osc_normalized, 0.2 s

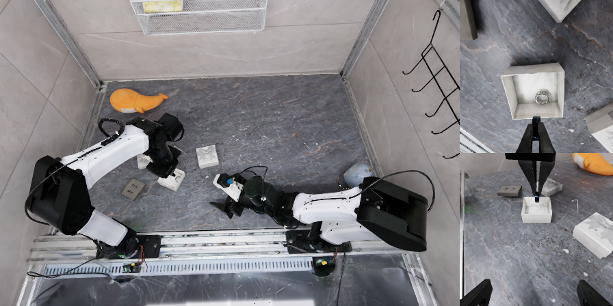R 146 6 88, 38 81 -44, 90 -43 0, 83. L 230 176 79, -2 1 -100, 86 -51 -2, 7. Camera -122 -36 829, 49 1 -87, -3 -100 -2

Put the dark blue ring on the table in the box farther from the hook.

[0.000, 0.000, 0.000, 0.000, 0.000, 0.000, -0.80, 0.007, -0.013, -0.003, 0.003, 0.007, -0.001, 0.99]
